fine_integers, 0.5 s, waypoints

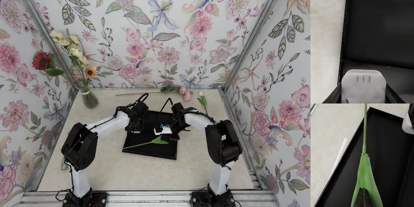R 292 -70 77, -19 64 -74, 96 26 -2, 1. L 366 84 75, 32 1 -95, -1 -100 -1, 60. Camera -104 -22 883, 63 -1 -78, -1 -100 1
29229,-6997,7725,-15189,-19737,-5635,95,36555,8371,7502,-30883,214,-5086,5964

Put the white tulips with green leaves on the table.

13952,-3422,7345,-18038,-17900,-6738,74,48573,19708,7765,-30938,246,-5070,5542
